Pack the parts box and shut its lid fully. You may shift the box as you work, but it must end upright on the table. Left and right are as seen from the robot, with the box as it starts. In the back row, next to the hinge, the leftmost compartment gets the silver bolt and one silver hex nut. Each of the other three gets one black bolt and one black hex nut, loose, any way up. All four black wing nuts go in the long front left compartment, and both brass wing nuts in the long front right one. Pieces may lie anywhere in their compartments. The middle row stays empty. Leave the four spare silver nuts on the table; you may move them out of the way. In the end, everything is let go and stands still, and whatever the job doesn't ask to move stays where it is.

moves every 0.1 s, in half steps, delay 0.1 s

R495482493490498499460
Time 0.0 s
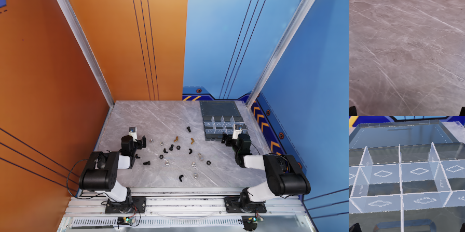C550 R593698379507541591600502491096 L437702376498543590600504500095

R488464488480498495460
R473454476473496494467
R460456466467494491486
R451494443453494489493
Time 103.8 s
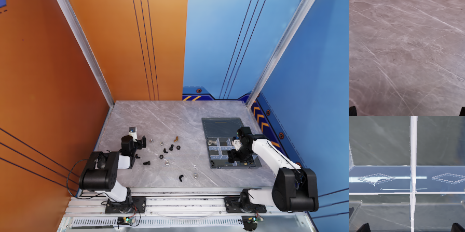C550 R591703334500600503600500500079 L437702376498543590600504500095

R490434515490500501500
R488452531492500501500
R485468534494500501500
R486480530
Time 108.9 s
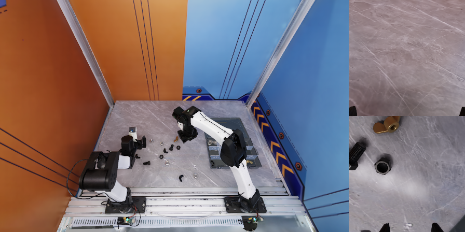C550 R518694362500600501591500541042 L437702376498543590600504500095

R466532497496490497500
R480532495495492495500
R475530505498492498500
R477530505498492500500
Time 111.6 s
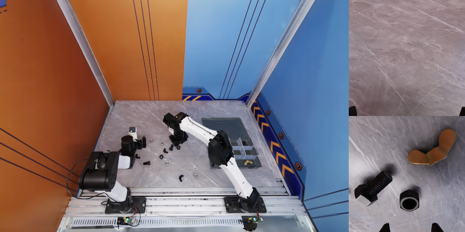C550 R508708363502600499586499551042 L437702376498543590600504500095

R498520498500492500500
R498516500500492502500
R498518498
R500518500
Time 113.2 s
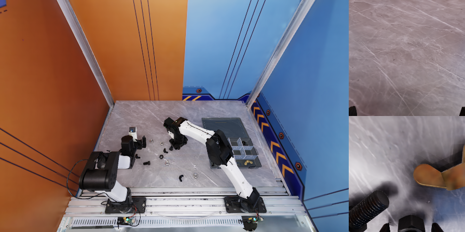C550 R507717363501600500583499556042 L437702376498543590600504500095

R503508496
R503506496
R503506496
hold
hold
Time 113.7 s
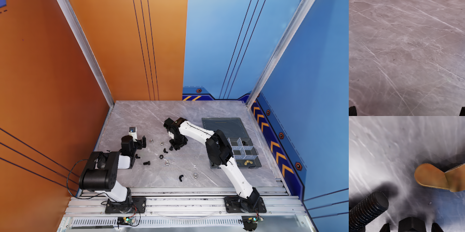C550 R508718363502600499583500556042 L437702376498543590600504500095

hold
R500498502502500500460
R500498500502500500460
R500498500500500500478
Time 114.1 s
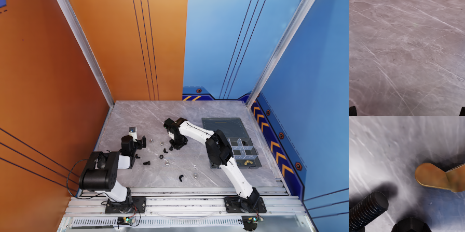C550 R508719362502600498583500556023 L437702376498543590600504500095

R500498500500500500478
R500498500500500500478
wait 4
R506450501500506500490
R510404501500512500490
R528374504502516500490
R546364506502520502490
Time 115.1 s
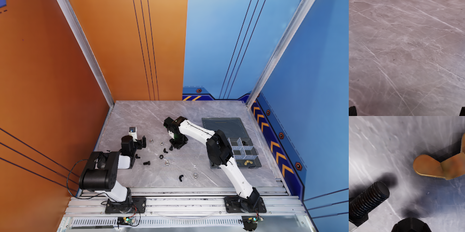C550 R508714362502600498584499555023 L437702376498543590600504500095

R575386498500520500490
R592396505502522500490
R590412508504520503490
R590436506504518503490
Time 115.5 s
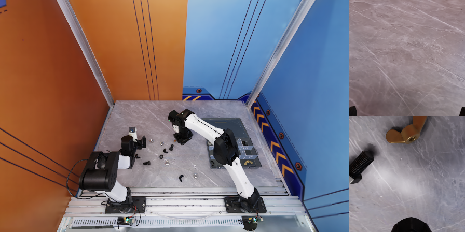C550 R516701363502600497588499548023 L437702376498543590600504500095

R590456504504516503490
R594466507504516503490
R567464515507512505490
R564464519511510506490
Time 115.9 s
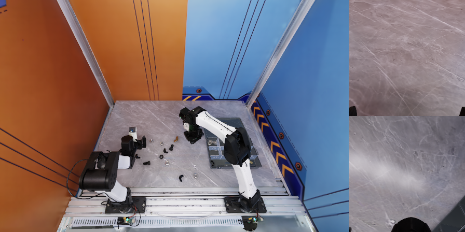C550 R531698362504600494592499539023 L437702376498543590600504500095

R568466518511508506490
R583470514509510505490
R566468517511510506490
R568468520511510506490
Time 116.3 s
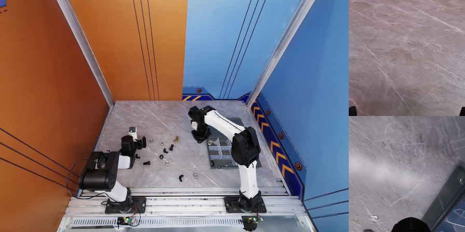C550 R543697363503600493594499533023 L437702376498543590600504500095

R570470516511508506490
R585472514510510503490
R569470514510508503490
R570470516512508504490
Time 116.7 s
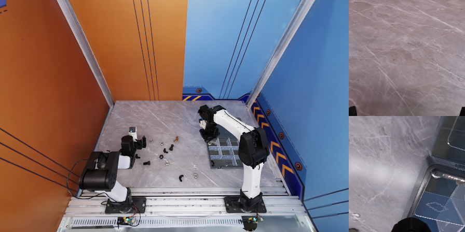C550 R554697364502600493596500527023 L437702376498543590600504500095

R573474514512508504490
R585474510510510503490
R569472514510508503490
R571472514510508501490
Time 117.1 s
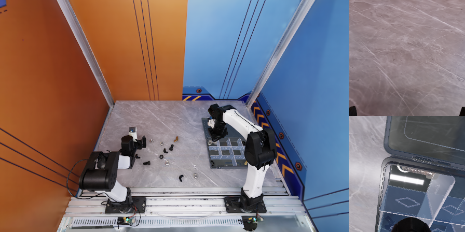C550 R566697365501600494598500521023 L437702376498543590600504500095

R573474510510506501490
R586476508510508501490
R572474508510508501490
R573476510510508499490
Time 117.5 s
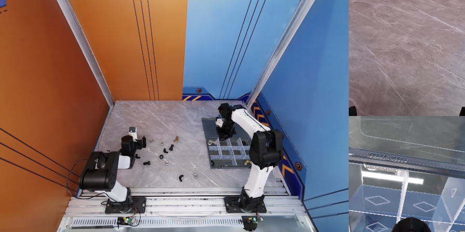C550 R577696366500600494599501515023 L437702376498543590600504500095

R575478510510508499490
R586482508508508499490
R570480508508506499490
R560490506508506499490
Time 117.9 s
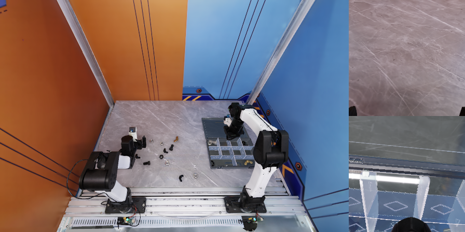C550 R589697367499600494600501509023 L437702376498543590600504500095

R554504505508504499490
R544522506508506499490
R539536507508508499490
R527538510508506497490
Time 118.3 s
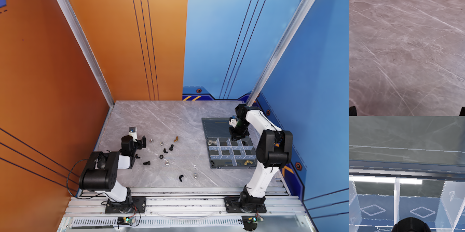C550 R596700366499600495600501506023 L437702376498543590600504500095

R514538512508502497490
R512538514508502497490
R510540514506502499490
R510540514
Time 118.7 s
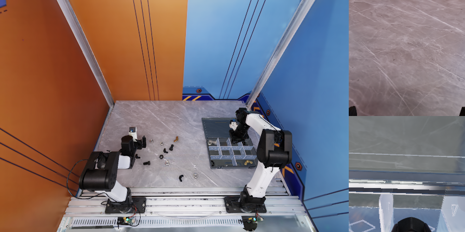C550 R597707366499600496600501504023 L437702376498543590600504500095

R511536512
R511528510
R511516508
R511512508
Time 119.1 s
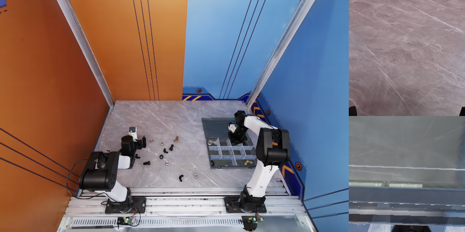C550 R597713366499600497600501504023 L437702376498543590600504500095

R509514505
R510518503
R508520501
R506522499
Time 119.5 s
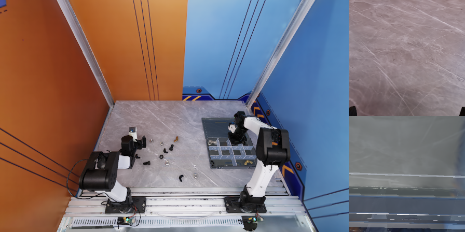C550 R598714367500600498600500504023 L437702376498543590600504500095

R504516499
R504510499
R504506501
R504504501
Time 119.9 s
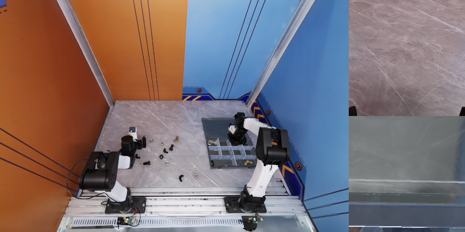C550 R599716367501600498600499504023 L437702376498543590600504500095

R502504500
R502504500
hold
hold
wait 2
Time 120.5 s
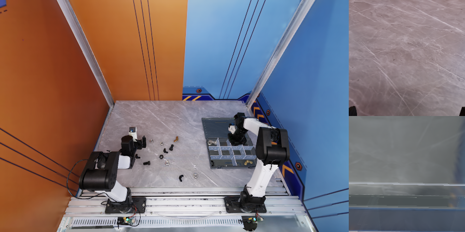C550 R599717367500600498600500503023 L437702376498543590600504500095

hold
R500500500500500500514
R500500500500500500511
R500500500500500500510
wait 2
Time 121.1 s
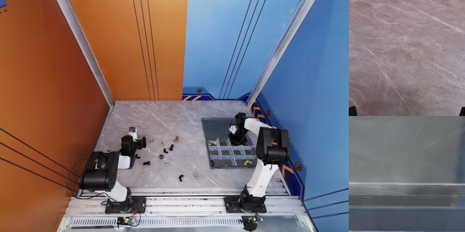C550 R600717367500600498600500502033 L437702376498543590600504500095

hold
R500452498
R500404498
R494380499
R490370501506502497500
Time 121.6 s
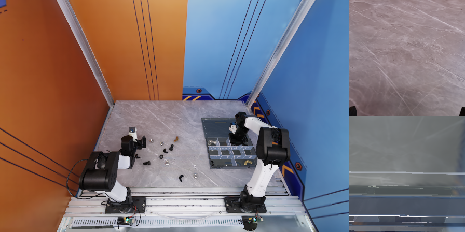C550 R599713367499600496600501502033 L437702376498543590600504500095

R476390481504504499500
R464412467500508498500
R448438456498510498500
R436450455502512498500
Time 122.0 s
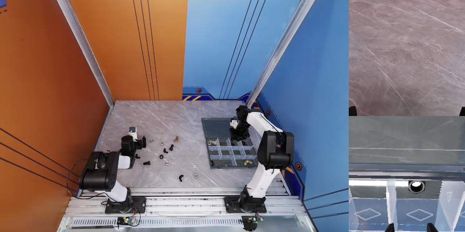C550 R595700365500600497600501503033 L437702376498543590600504500095

R439458459504514499500
R440468453502516498500
R438476453502518498500
R430480448502518498500
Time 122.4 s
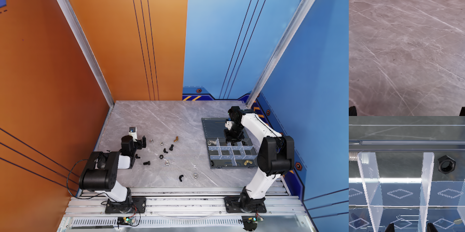C550 R584696359500600497600500501033 L437702376498543590600504500095

R449480461504516499500
R450478465506518499500
R446478464506520499500
R435480457506520499500
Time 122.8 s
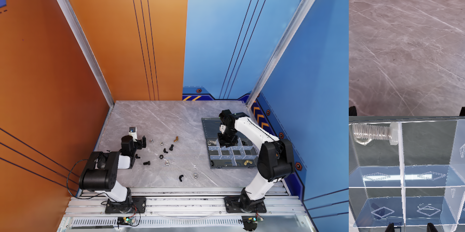C550 R574696352501600495600499498033 L437702376498543590600504500095

R448480467508516501500
R450480467508518501500
R446482466508518501500
R435482461508518499500
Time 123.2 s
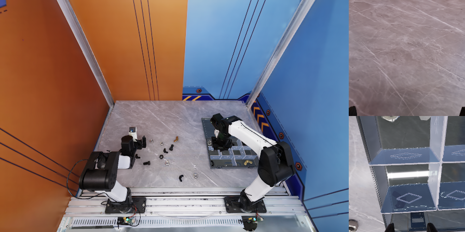C550 R564696346501600495600499494033 L437702376498543590600504500095

R448482469508516501500
R450482471508518501500
R446482468508520501500
R435482463508520501500
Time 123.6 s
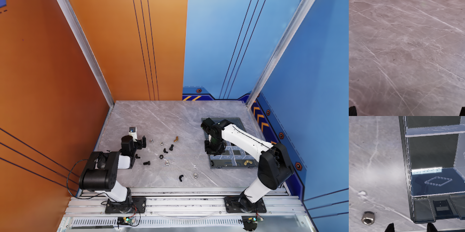C550 R553696339501600495600498491033 L437702376498543590600504500095

R448482471508516501500
R449480475508520503500
R443480476508520503500
R429480470508520503500
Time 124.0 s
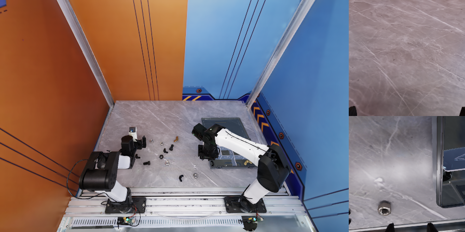C550 R544696332502600495599497488033 L437702376498543590600504500095

R438482479508516503500
R440486480506518501500
R437488477506520501500
R425488471506520501500
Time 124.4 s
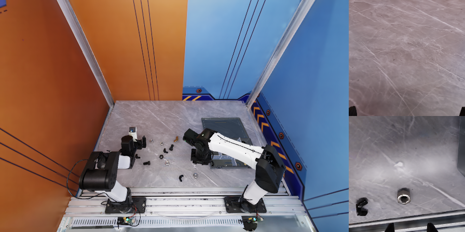C550 R534696327502600496599498484033 L437702376498543590600504500095

R441486476506516501500
R444494478506518501500
R443500476506520503500
R431506472506518503500
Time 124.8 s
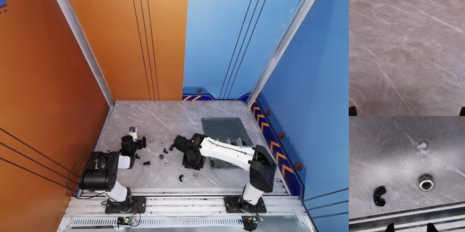C550 R524696320502600496598497480033 L437702376498543590600504500095

R440502480506514503500
R447506489505514505500
R458510496505516505500
R460514496505514505500
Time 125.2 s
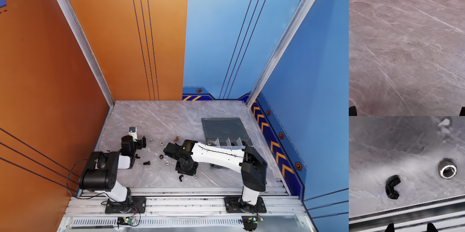C550 R516700315503600496597496477033 L437702376498543590600504500095

R464508497507510505500
R472508500507510505500
R477506507507508505500
R483508508505508505500
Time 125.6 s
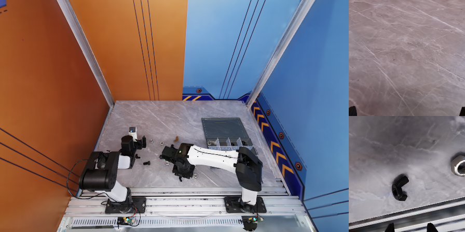C550 R513703313503600496596496474033 L437702376498543590600504500095

R487512506506508503500
R491514505504506503500
R494516503504506501500
R494518501504506499500
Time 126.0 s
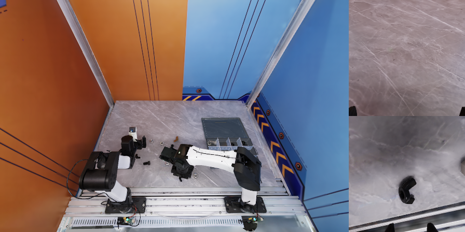C550 R511705314501600497596498472033 L437702376498543590600504500095

R496512501504506499500
R497506504
R499500506
R499500506
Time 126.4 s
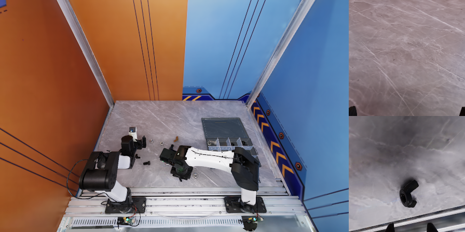C550 R510707313501600497596498471033 L437702376498543590600504500095

R501500506
R501500506
R501498506
R501498504
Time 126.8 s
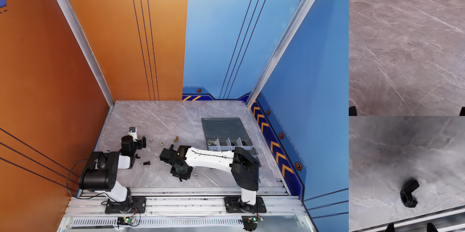C550 R510707313501600497595498470033 L437702376498543590600504500095

R501498504
hold
hold
hold
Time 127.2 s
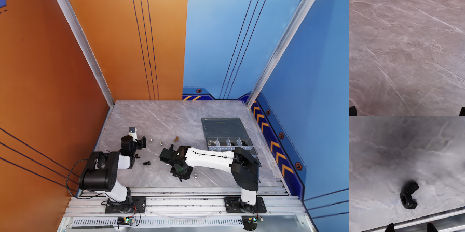C550 R510707314501600498595498469033 L437702376498543590600504500095

hold
hold
R500504500500500502508
R498510502500500502508
R498516502500502502500
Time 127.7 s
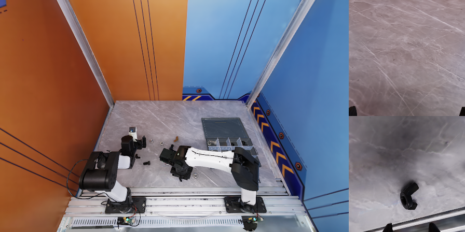C550 R510707314501600499595498469039 L437702376498543590600504500095

R500522502
R500526502498504500500
R499526504
R499518504
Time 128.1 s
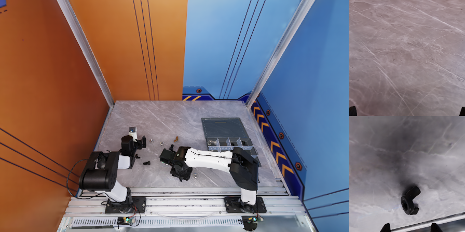C550 R510710314501600499595499469041 L437702376498543590600504500095

R502518502
R502518502
R502522502
R502524502
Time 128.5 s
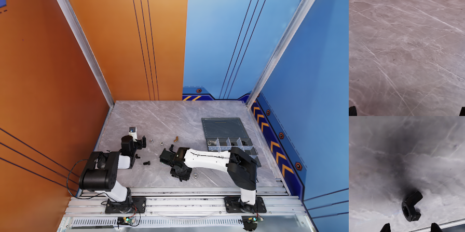C550 R510712314501600499595498468041 L437702376498543590600504500095

R502526502
R502524502
R502524502
R502524502
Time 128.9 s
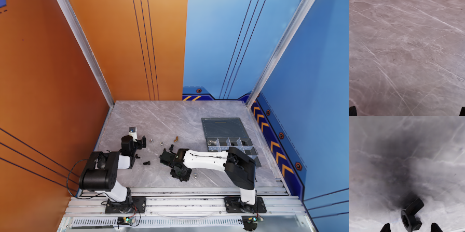C550 R510715314501600499595498468041 L437702376498543590600504500095

R502524502
R502520502
R502514502
R502510502
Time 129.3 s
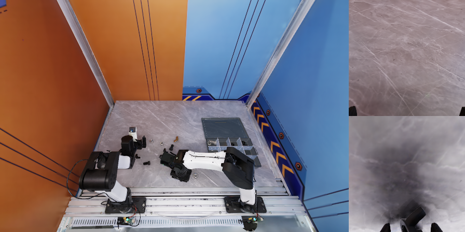C550 R510717314501600499595498468041 L437702376498543590600504500095

R502508502
R504508501
R502506500
hold
